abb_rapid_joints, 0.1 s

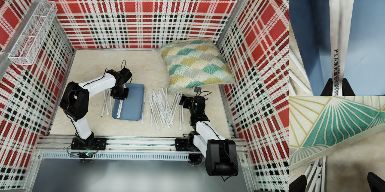R joints 1 52 5 19 3 7, 285 -310 74, 88 -4 -48, -10 -99 -9, 87. L joints -33 103 73 -59 0 -27, 275 126 59, 1 0 -100, -12 -99 0, 13. Camera -186 -32 944, 48 1 -88, 1 -100 -1
T_ROB_R: MoveAbsJ [0.5,52.1,5.2,18.7,2.6,6.9], vmax, fine, tool0;
T_ROB_R: g_MoveTo 87.0;
T_ROB_L: MoveAbsJ [-32.8,102.9,72.5,-58.6,0.0,-26.6], vmax, fine, tool0;
T_ROB_L: g_MoveTo 12.9;

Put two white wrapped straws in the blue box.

T_ROB_L: MoveAbsJ [-33.1,105.7,70.0,-54.8,0.3,-27.4], vmax, fine, tool0;
T_ROB_L: g_MoveTo 11.3;
